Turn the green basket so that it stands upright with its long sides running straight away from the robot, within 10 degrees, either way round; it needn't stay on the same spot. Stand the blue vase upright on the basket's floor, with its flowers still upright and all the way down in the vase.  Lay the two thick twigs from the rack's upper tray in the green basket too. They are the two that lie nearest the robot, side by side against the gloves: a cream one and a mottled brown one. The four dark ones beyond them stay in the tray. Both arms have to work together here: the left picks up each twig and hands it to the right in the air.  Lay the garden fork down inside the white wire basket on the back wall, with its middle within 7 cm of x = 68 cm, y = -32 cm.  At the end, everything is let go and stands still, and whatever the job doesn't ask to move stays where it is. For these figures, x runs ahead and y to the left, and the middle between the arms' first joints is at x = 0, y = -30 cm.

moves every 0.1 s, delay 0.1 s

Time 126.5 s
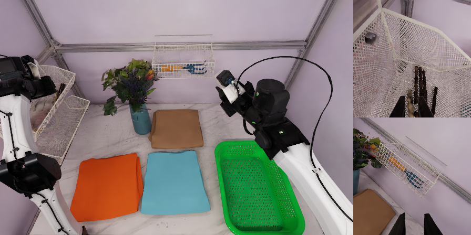C549 R531597370457510590576450542020 L370619397482558579596492528016

L502509501498500497500
L502507501
L503507501
L502507500
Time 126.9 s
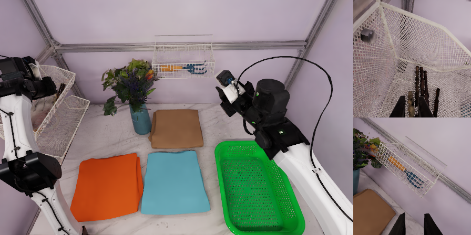C549 R531597370457510590576450542020 L370620398482559579596492528016

L502507501
L502507501
L502507500
L502506500
L502504500
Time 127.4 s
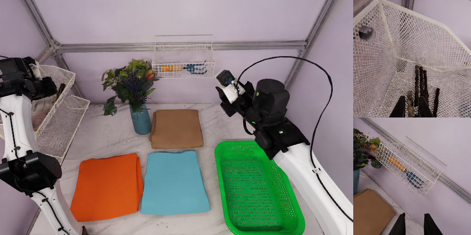C549 R531597370457510590576450542020 L370621398483560578596491528016

hold
hold
L501498500
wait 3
L500498500
hold
L500498500
L500498500
L500502501
L500506501499501500500
L500508502
